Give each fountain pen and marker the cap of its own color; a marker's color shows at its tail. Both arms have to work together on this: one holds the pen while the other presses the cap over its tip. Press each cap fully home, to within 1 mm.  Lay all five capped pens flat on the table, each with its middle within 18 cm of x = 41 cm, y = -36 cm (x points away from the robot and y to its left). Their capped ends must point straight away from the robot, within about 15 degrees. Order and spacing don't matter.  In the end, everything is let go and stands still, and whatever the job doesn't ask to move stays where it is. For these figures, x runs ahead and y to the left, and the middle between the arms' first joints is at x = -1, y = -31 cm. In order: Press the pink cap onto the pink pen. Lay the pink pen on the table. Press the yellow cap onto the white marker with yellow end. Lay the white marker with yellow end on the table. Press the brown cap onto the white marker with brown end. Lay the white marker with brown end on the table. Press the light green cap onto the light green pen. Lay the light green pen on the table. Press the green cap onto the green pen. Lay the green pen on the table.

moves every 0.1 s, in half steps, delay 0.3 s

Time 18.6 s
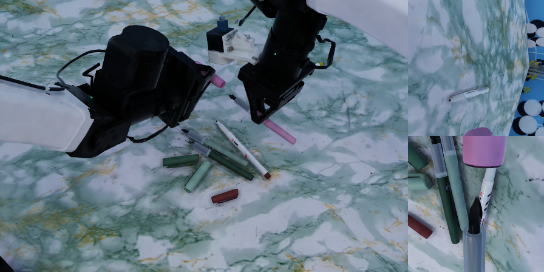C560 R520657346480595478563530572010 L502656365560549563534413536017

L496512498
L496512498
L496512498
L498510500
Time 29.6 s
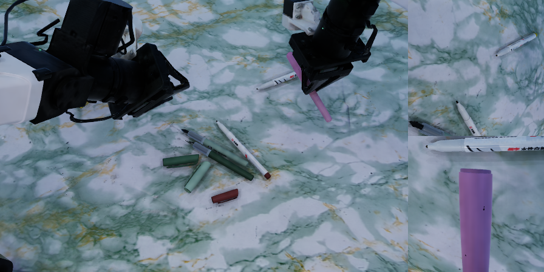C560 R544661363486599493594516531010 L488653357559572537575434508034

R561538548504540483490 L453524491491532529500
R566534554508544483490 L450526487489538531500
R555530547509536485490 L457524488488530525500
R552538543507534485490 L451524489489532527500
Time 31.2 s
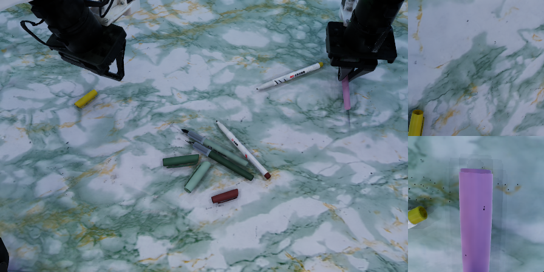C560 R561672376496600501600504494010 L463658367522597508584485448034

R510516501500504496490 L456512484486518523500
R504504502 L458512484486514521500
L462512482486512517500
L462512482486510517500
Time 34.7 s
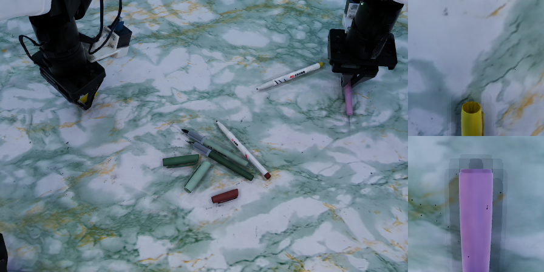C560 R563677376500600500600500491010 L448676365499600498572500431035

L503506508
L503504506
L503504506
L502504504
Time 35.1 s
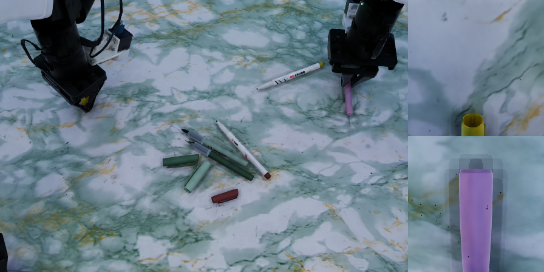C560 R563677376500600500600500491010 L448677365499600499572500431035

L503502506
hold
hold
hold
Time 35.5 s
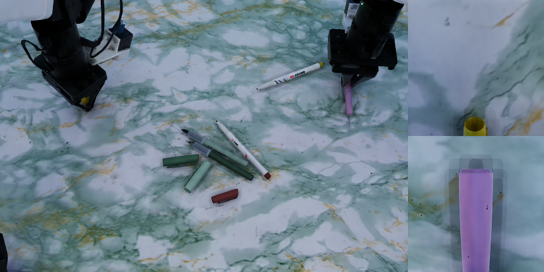C560 R563677376500600500600500491010 L448678366499600500572500431035

hold
hold
R498498498500500500520 L502500498500500500466
R498500498500500500520 L502500498500500500466
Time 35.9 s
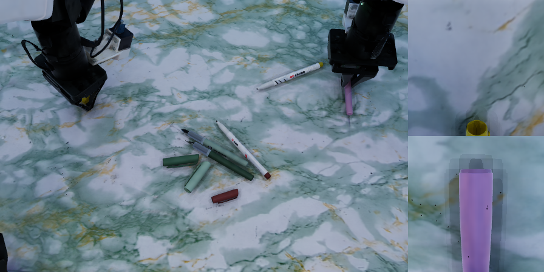C560 R563677376500600500600500491010 L448678366499600500572501430035

R498498498500500500516 L502500498500500500486
R498494498 L502500500500500500488
R498494500 L500500500500500500488
R498494500 L500500500500500500488
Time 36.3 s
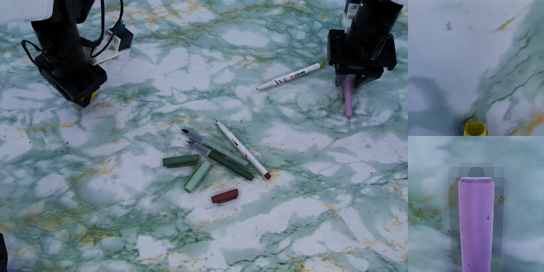C560 R563677376500600500600501491028 L448678366499600500571501430013

R500486500
R500478500
R500460500 L500492500
R498442504502496502500 L502484500
R493434507504486500500 L504470500502502500490
R489434507506476499500 L508454501506506501490
R484444504506462499500 L519448506518514502490
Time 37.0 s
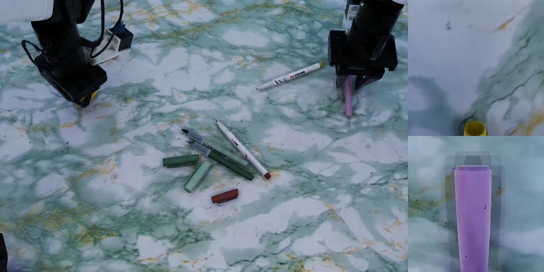C560 R563675375500600498600500491028 L448678366499600500571500430013

R480450504506452499500 L525442514528522501490
R474454505508444499500 L534448517538530502490
R469454507510440499500 L536460517543532504490
R469456507510438497500 L538468522547534505490
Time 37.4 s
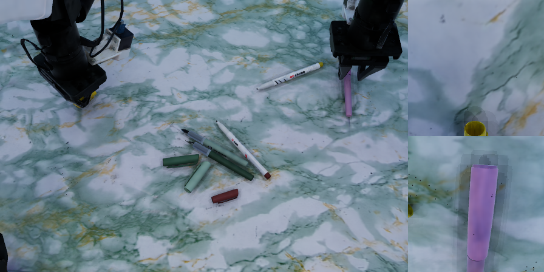C560 R563671376500600498600500499028 L449676365499600501570502428013

R471452511512438497500 L539466528549534505490
R471450513512436499500 L540460538553534503490
R473452511512436499500 L542456542555534503490
R473452511512438499500 L542456542557534502490
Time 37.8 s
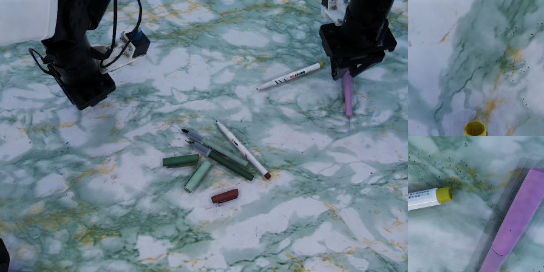C560 R558669376502600499596498529028 L455673363499598518555516418013

R471452511512438499500 L546454542557534502490
R469452511512436501500 L546452542556534501490
R469452511512436501500 L546450544558534500490
R469452511512436501500 L548446543558534500490
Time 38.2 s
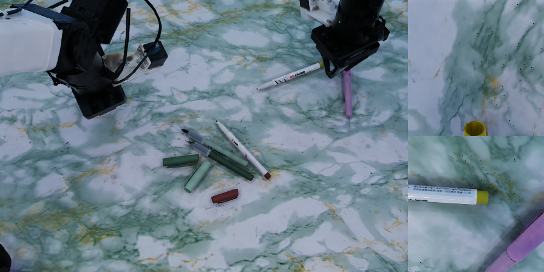C560 R555668377503600502584497554028 L461672364503593537539533414013

R467450513512436501500 L550444543560534498490
R465450513512436501500 L553440545560534498490
R467450511512438501500 L554438543560534496490
R467454507512438501500 L556434543562534496490
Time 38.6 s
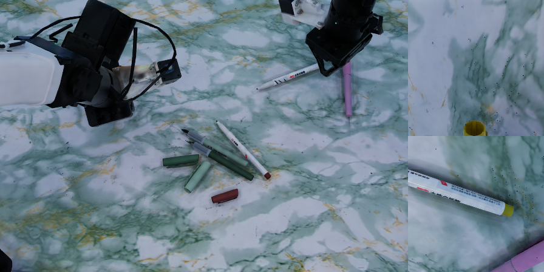C560 R552666377503600504566495575028 L466671366510584553523550416013

R468456505510436499500 L556430543562534496490
R467452507512436501500 L556426541562534494490
R465450509512436501500 L558424541562534494490
R467452507512436501500 L560428536562536494490
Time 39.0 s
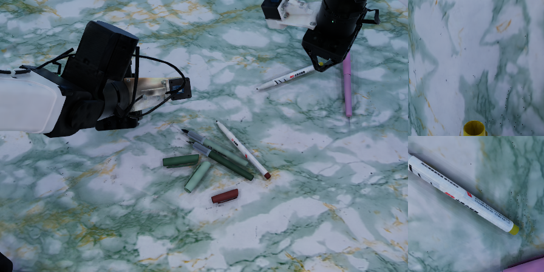C560 R548664378502600507542493590028 L472670367519573565507565425013

R465452509512436501500 L563434532560538494490
R467454507510436501500 L563438528558538494490
R467452507510440501500 L561436524556538493490
R472458503508454501500 L552434521547528491490
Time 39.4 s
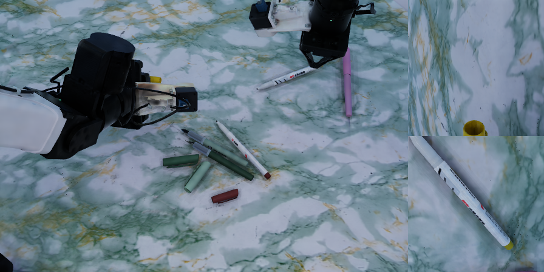C560 R545662379501600509519491598028 L476666370529559575497579439013

R472466499506456501500 L548434519545526490490
R474468499504458502500 L544438516541524490490
R472466501506460503500 L541446512537522492490
R476468500504468504500 L531452509531518493490
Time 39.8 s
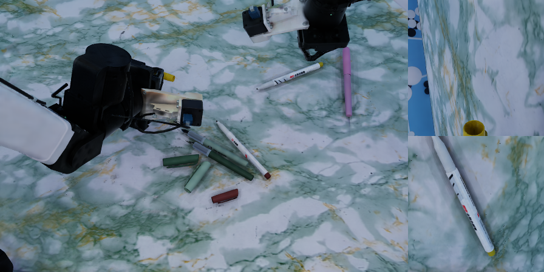C560 R542659380500599512493488599028 L483664372542545579487589457013

R474474497504464504500 L527450509529514491490
R470472497504460504500 L525454508525514491490
R470474499505462506500 L521460508521510492490
R470472499503468506500 L517464506517508492490
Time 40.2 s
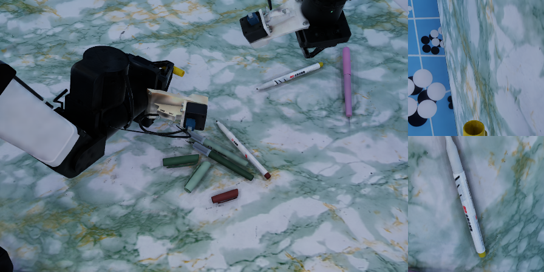C560 R541657380500599513478487597028 L486662373549537579483593468013

R472476499503472506500 L515466505515504492490
R474480497501478506500 L513466505513504493490
R477488492499484506500 L511468505511502493490
R479490492499488506500 L507472505511502493490
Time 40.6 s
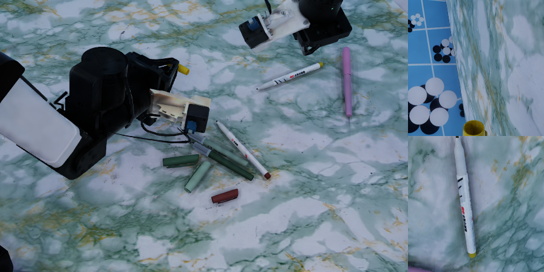C560 R540656381499599515466486593028 L488661373552533579482594472013

R479490494499490506500 L507474505509502493490
R479490494499492506500 L504480504508500495490
R481490494499494506500 L504488502
R487494495498496504500 L502494502
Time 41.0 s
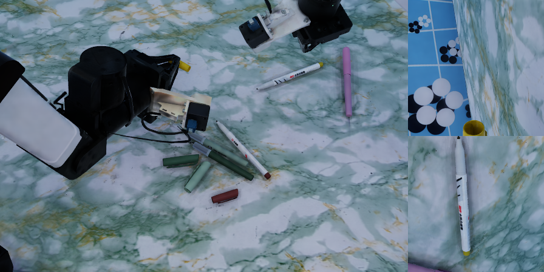C560 R539655381498599515461485591028 L489659374553530579483595475013

R496498496
hold
hold
hold
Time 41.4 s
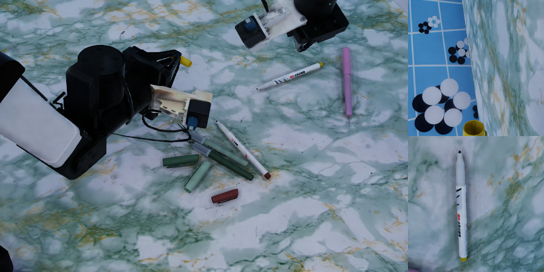C560 R536654380495599514459485590028 L489657374554527580485596478013

hold
R500512502498500498500
R500524500496500496500
R500554498489500495500
R500580496481500492500
R500572496483500494500
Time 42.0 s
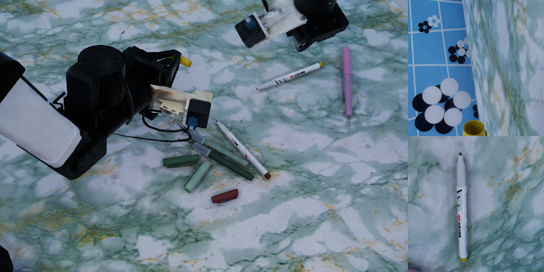C560 R536653380495599514458485590028 L489657374554527580485596478013

R500568496485500493500
R500556496489502495500
R498552496489500495500
R498548498491502495500
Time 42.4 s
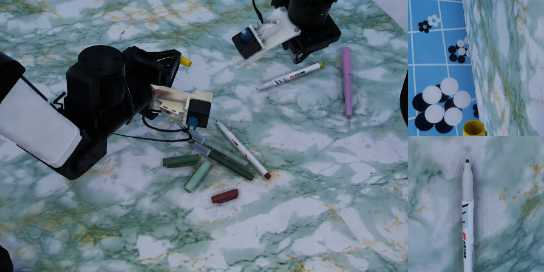C560 R536664380498600506458493590028 L489657374553527580485596478013

R498544498494502497500
R500536498
R500534500
R502540498496502496500
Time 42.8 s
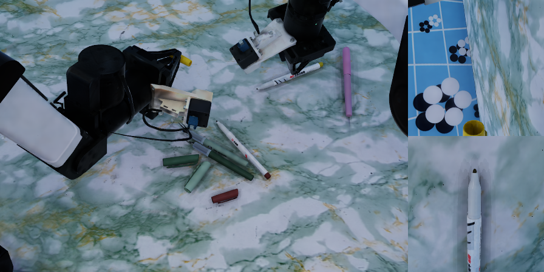C560 R536669379499600502458498591028 L489657374553527580485596478013

R503546494494502497500
R503542492492502497500
R503540492494502497500
R503540492494502497500
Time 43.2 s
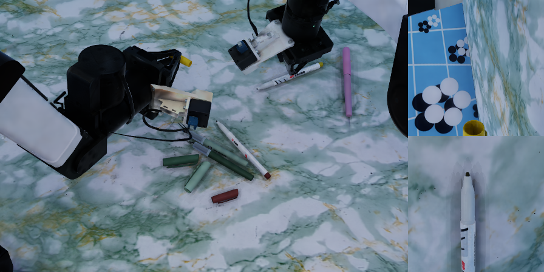C560 R536671380499600503458496591028 L489657374553527580485596477013

R503536492494502497500
R505536489494502497500
R505532489494502497500
R505528489494502497500
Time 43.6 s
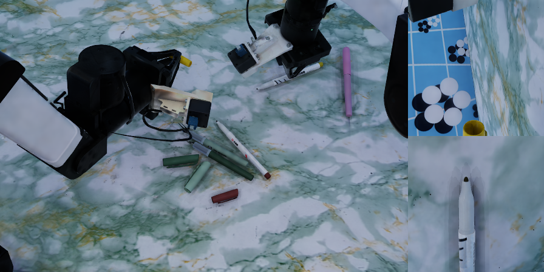C560 R536673381499600503458497591028 L489657374553527580485596477013

R505526489496502496500
R505526489496502496500
R503524492
R502512496
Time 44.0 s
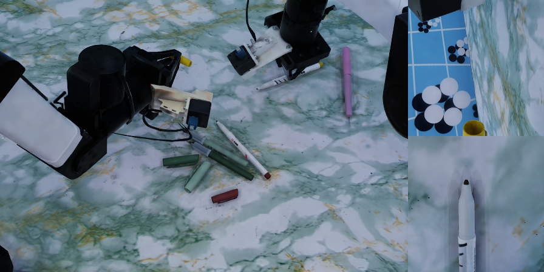C560 R536674380499600502458498591028 L489657374553527580485596477013

R500506500
hold
hold
hold
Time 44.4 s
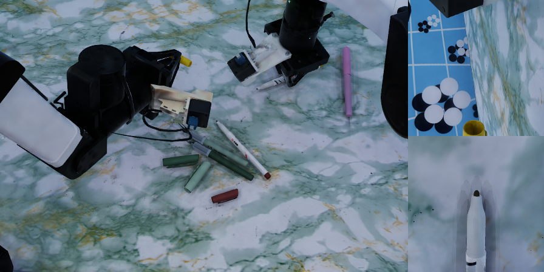C560 R536677379500600500458500591028 L489657374553527580485596477013

hold
hold
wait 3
R502498500498498500471
R500498498498498500471
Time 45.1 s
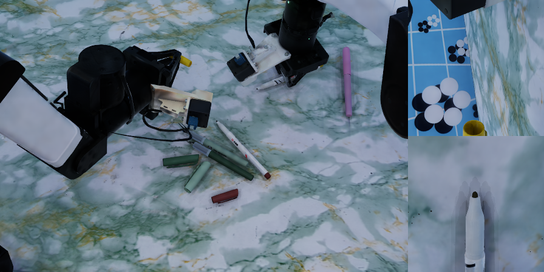C560 R536677379501600500459500591028 L489657374553527580485596477013

R500498500500500500489
R500498500500500500491
R500498500500500500491
R500498500500500500491
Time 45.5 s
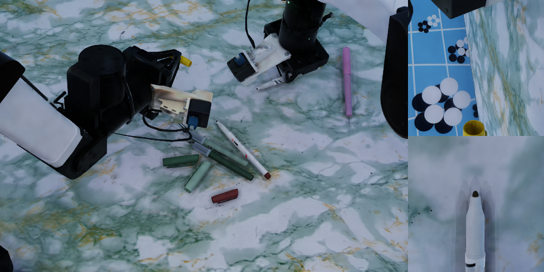C560 R536677379501600500459500591009 L489657374553527580485596477013

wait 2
R500490500
R500482500
R500462500
R498444502504500502492
R495438494502508504492
R493434487500514504492
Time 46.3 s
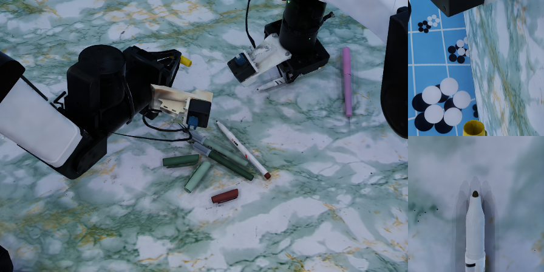C560 R536676379501600499459501591009 L489657374553527580485596477013

R485436473498528504492
R477436466499540506492
R472440457497548506492
R469444453495554509492
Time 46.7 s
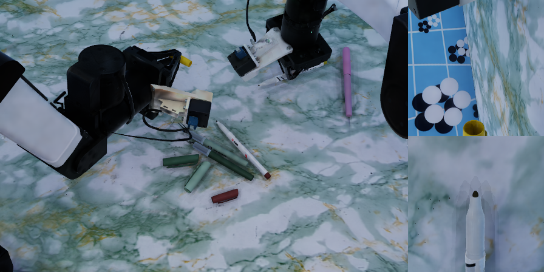C560 R536672377502600497463504593009 L489657374553527580485596477013

R471450447493556509492
R473456446491558509492
R471456447491560509492
R469456449493560509492
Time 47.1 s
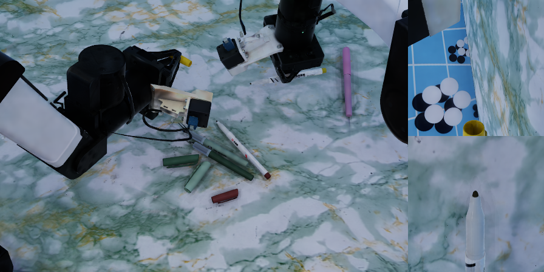C560 R533668371501600493485507599009 L489657374553527580485596477013

R469454449493560509492
R469454447493560511492
R467454449493560511492 L507500493500504500490
R467456451493560511492 L517500486500508500490
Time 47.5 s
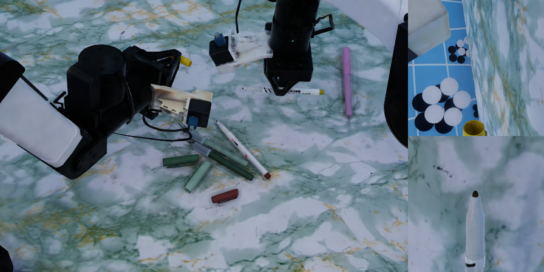C560 R530666364499599488508513599009 L489657374553527580485596477013

R465458455493558511492 L535500472500516500490
R466460459495554511492 L545502465500522500490
R471462471497546510492 L543502466500522500490
R472464477499540512492 L535502470500518500490
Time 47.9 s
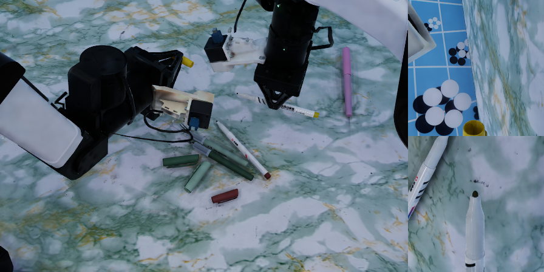C560 R526663355495598482537519591009 L491657373556527579485596478013

R474466480501536512492 L530502475500514500490
R476468482501532512492 L526502477500510502490
R477466486503528512492 L522504480500508502490
R479468494505520512492 L513504487
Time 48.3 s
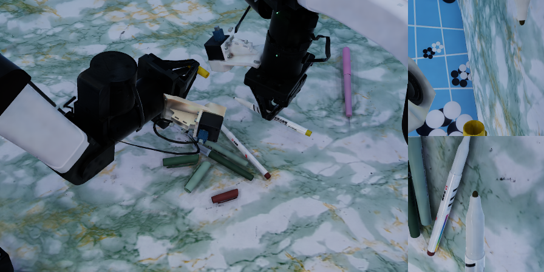C560 R524662349491597479555523581009 L498657368563527573483596479013

R482470496505516512492 L507502491
R482472496505514512492 L507504491
R481472494505514512492 L509504489
R483472496505510512492 L505504491
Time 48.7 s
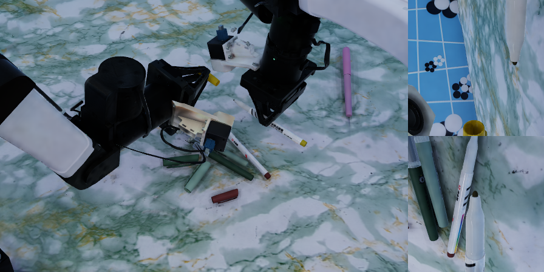C560 R523661347489597478562524575009 L501657366566527571482596480013

R484472500507506511492 L502504496
R486472503507504511492 L500504498
R486474503507504511492 L500504498
R486474503507502511492 L498504498
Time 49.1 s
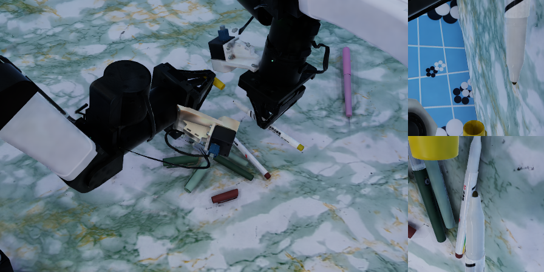C560 R522661346488597478566525571009 L503656364566527570482596480013

R486474503507502511492 L496504500
R488476503507502509492 L496504500
R492484503505502508492 L496504500
R496496500 L496504500
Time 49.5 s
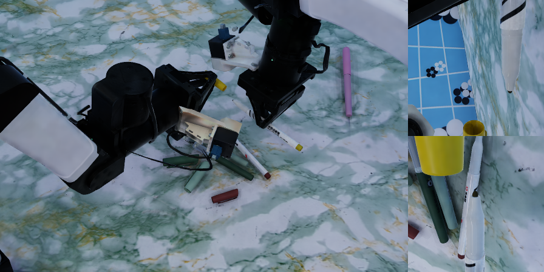C560 R522659346485597479566525571009 L503656363566527570482596480013

L496504500
R500504500 L496504500
L498504500
L498504498
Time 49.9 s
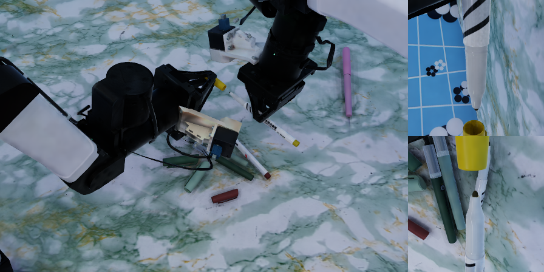C560 R521657346482597481566526571009 L503656363566527570482596480013

L498504500
L498504498
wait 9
L504502498
L508502495
L509502493
L511502491
L513502491
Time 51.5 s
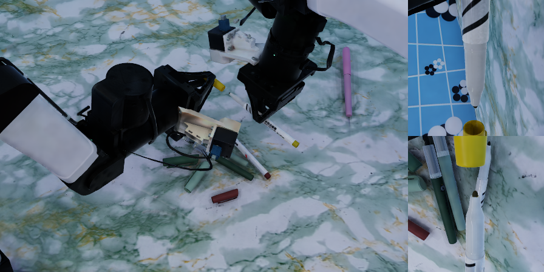C560 R521657346482597481566526571009 L503657363565527571482596480013

L515502488
L519502486
L522502482
R499502506 L526502479
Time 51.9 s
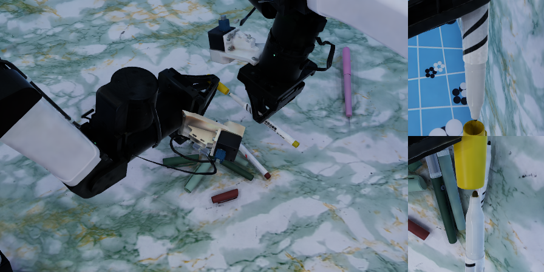C560 R521657346482596481566526570009 L504657362565527571481596480013

R501502508 L526500481
R501502508 L523500484
R503502508 L523500486
R483498530513500507492 L535500472500512498490
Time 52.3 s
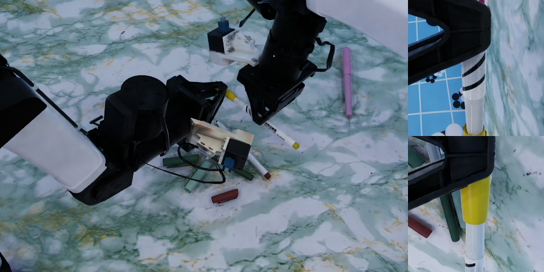C560 R520657345482596480566527570009 L507657358566528570481596480013

R463494552524498516492 L546498461497522494490
R445486570533498525492 L559496446495534492490
R427476592544498534492 L573494427495546490490
R418472603548498539492 L580494418493550491490
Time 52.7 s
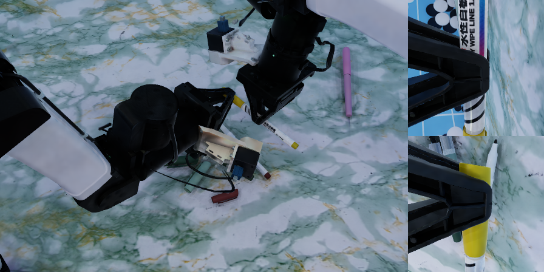C560 R520656345481596480565528570009 L510657356566527570481596480013

R408466611554498543492 L586492409493556489490
R410466609552498541492 L584492411493554489490
R412466609552498541492 L584492411493556489490
R432476589541498532492 L568496431495544492490
R447484572533498525492 L557496448495534492490
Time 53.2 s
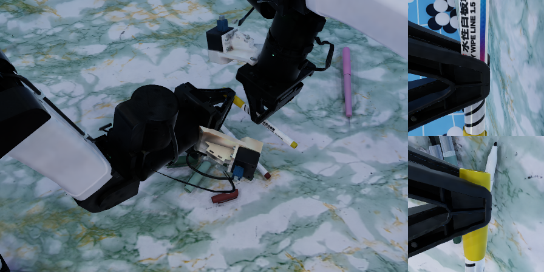C560 R520657346481596480565527571009 L510657356565527571481596480013

R454488563530498521492 L552498455495530494490
R465492552524500516492 L543500466497524494490
R474494541519500512492 L535500472498520496490
R481498532515500509492 L530500479498516496490
R487500527513500507492 L525500484498512498490
R490500523511500505492 L521502488498510498490
R494502519508500503492 L519502490498508498490
R497502514506500501492 L516502494500506498490
R501502510504500500492 L512502497500504498490
R505504506502500498492 L508502501500502500490
R508504501500500496492 L506502503500500500490
R506504501 L506504503
R504504502 L506502503
R504504502 L506502503
R504504502 L506504503
R504504502 L506504503
R504504502 L506502503
R504504502 L506502503
R502504502 L506502501
L504502500
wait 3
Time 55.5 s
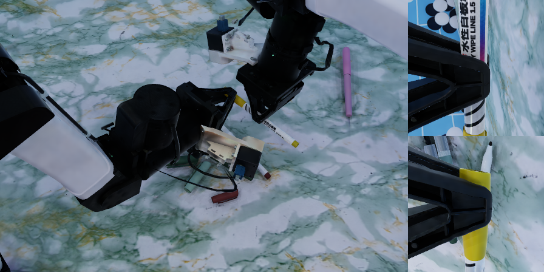C560 R520657346482597481566526571009 L510657356565527571481596480013

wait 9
L502498500500500500523
L502498500500500500523
L502498500500500500519
L496498504
L497498506
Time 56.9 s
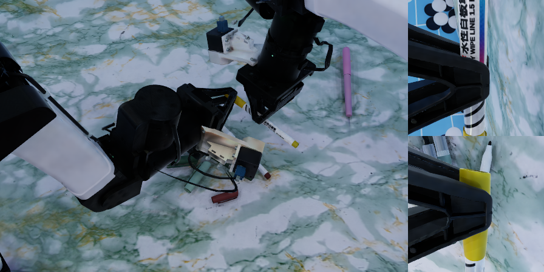C560 R520657346483597481566526571009 L511657355566528570481596480035

L497498506
L490496497
L483496488
L469492471
L456488458496496500500
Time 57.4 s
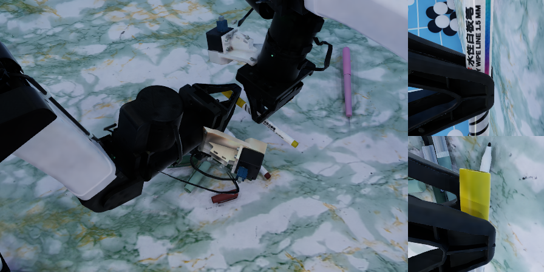C560 R520657346483597481566526571009 L512657355566527570481596480035

R506502503500506498492 L459490454486490503500
R513504509502510498492 L469496455477484506500
R531510525503522494492 L478514460463474512500
R546518540503534490492 L477534466451468517500
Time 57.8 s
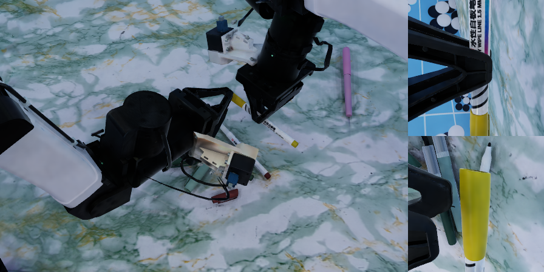C560 R520657346483597481566526571009 L507654351566527570482596480035

R559524548505546485492 L477544474446462519500
R565530552504550483492 L471546475444460522500
R565536552502552484492 L467548471444460524500
R565538552502554484492 L465548467444460524500
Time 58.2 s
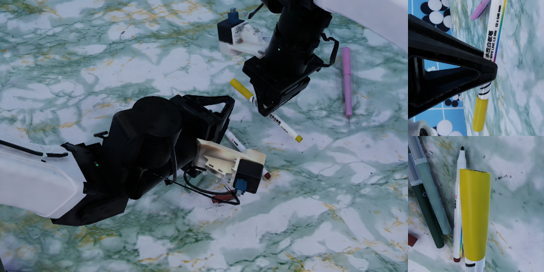C560 R525658352483597486575522562009 L509651345560538570484592464035

R566538554502554482492 L462542464446460523500
R566536554504554482492 L462542462446460523500
R564534558504554482492 L462544460446460525500
R562528562508554483492 L460550460444460528500
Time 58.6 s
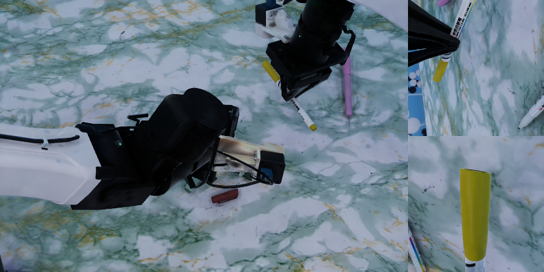C560 R534661359486599491589517543009 L510653342548556567485581443035

R563522566510556483492 L459548456444460528500
R563522564510554483492 L461544454444462526500
R545516546507540487492 L462538460458472522500
R536522537507532489492 L462534458458474522500
